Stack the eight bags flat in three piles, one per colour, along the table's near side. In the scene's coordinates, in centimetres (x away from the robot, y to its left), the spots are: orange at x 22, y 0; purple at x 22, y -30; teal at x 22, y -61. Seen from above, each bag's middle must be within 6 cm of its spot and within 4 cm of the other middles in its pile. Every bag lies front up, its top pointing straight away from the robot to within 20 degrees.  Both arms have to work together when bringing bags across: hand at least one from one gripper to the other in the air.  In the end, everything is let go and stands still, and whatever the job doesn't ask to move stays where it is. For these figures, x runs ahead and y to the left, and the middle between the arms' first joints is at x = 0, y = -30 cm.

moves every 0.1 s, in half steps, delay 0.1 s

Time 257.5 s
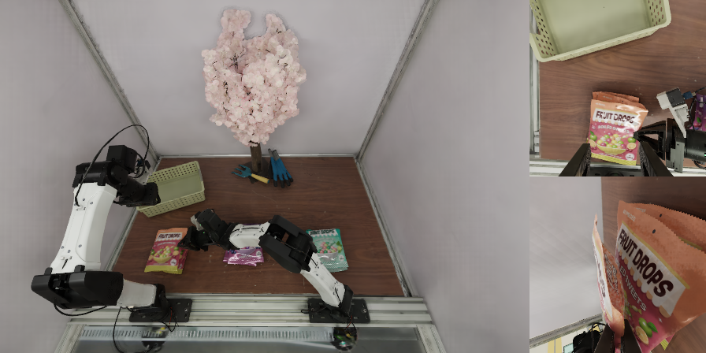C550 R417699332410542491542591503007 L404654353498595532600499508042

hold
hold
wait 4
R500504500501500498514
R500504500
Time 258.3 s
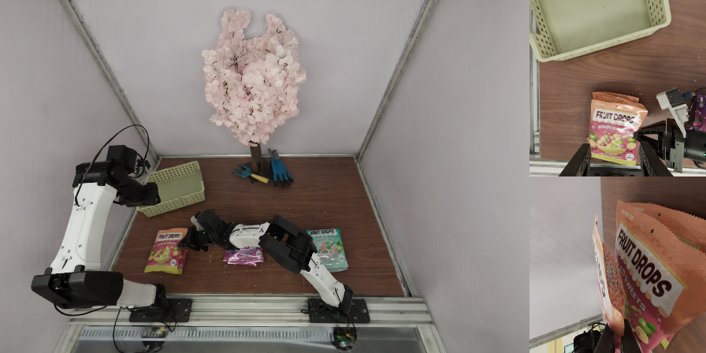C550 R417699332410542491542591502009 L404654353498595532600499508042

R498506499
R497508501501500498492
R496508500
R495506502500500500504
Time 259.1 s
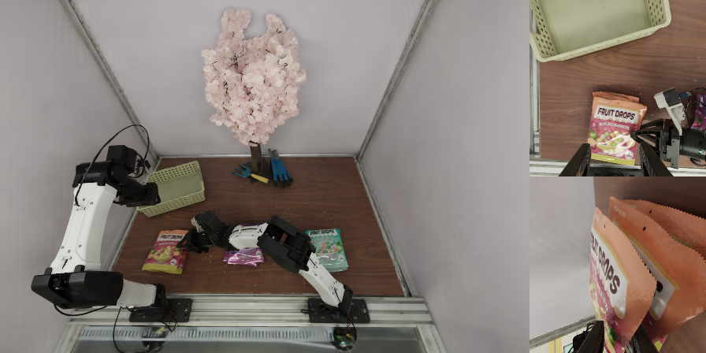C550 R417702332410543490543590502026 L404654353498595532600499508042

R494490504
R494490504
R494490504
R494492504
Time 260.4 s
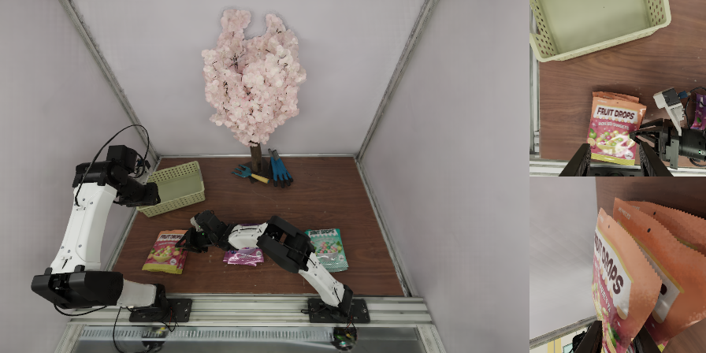C550 R417702332411544491544590502028 L404654353498595532600499508042

R549476507
R551452512503500508505
R549436513504500510505
R539402509504498510508
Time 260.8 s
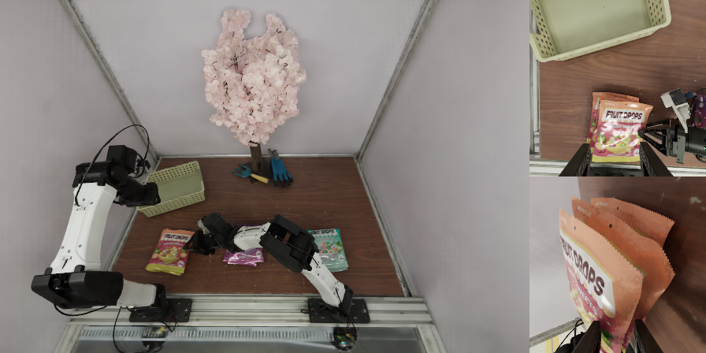C550 R424705332412547491547588501031 L404654353498595532600499508042

R530376506504496512506
R529358503503496510515
R532354502501496507512
R531354504500498504506
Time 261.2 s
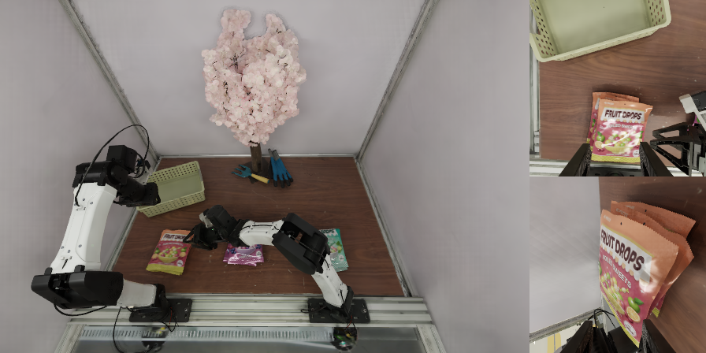C550 R427691333411544491544590502047 L404654353498595532600499508042

R533360503
R533380498
R534400496
R529436497
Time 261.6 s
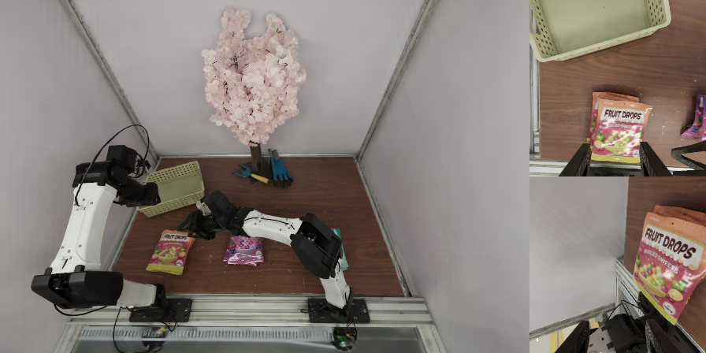C550 R429672334410542492542591503049 L404654353498595532600499508042

R525460497
R522472498
R520472499
R515466500502498505500
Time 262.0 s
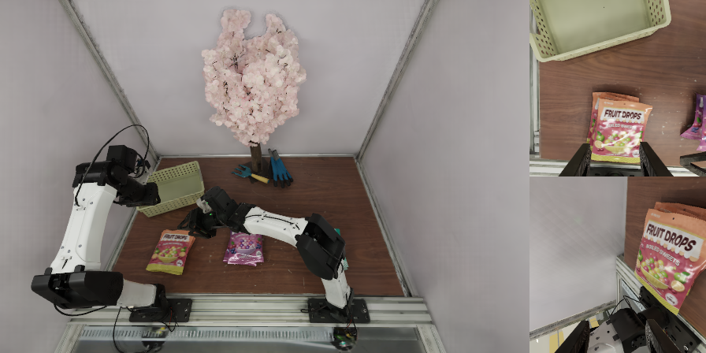C550 R430670333411545491545589501049 L404654353498595532600499508042

R515464500501498507500
R513464499503498508500
R510474497502498505500
R503490497
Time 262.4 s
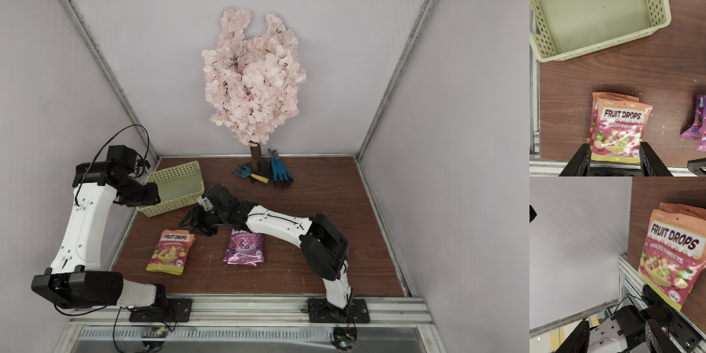C550 R432666334410543491543590503049 L404654353498595532600499508042

R501508498
R500514500
R500514500
R499514502
R499514502
R500514500
R500512500
R500512500
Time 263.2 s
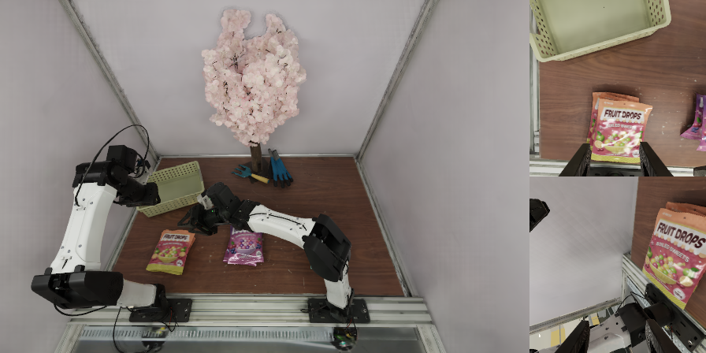C550 R432664333410542490542591503049 L404654353498595532600499508042

R499510502
R499508502
R499508502
R499508502
R497508501
R499508502
R499506502
hold
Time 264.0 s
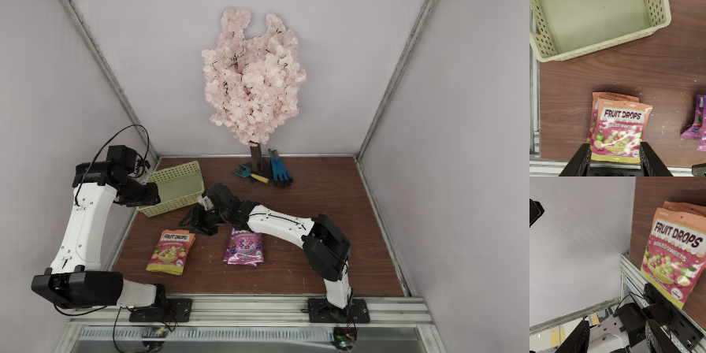C550 R432665333410542490542591503049 L404654353498595532600499508042

hold
hold
hold
hold
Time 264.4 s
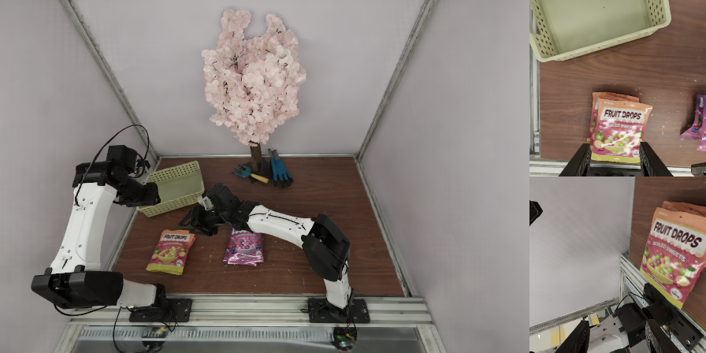C550 R432665333410543490542591503049 L404654353498595532600499508042

hold
hold
hold
hold
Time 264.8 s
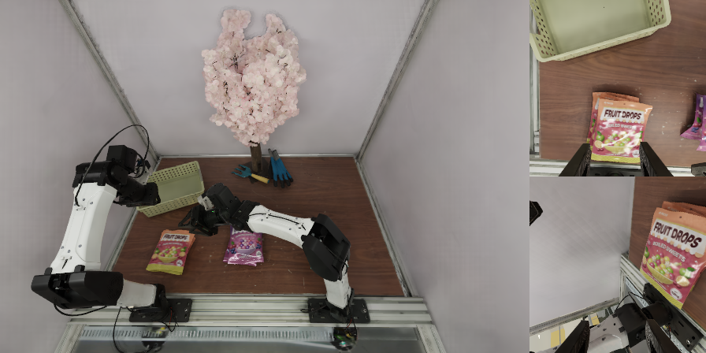C550 R432665333410543490542591503049 L404654353498595532600499508042

hold
hold
hold
hold
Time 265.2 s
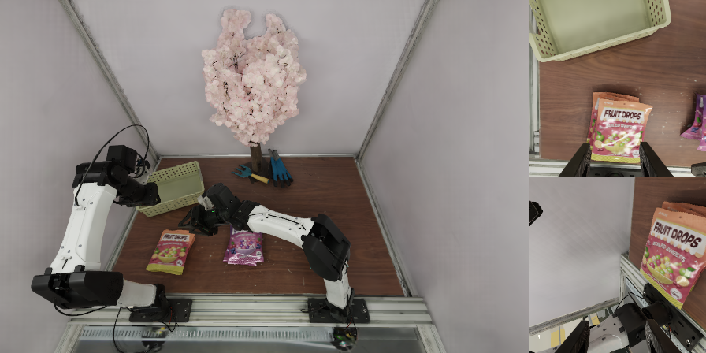C550 R432665333410543490542591503049 L404654353498595532600499508042

hold
hold
hold
hold
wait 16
done
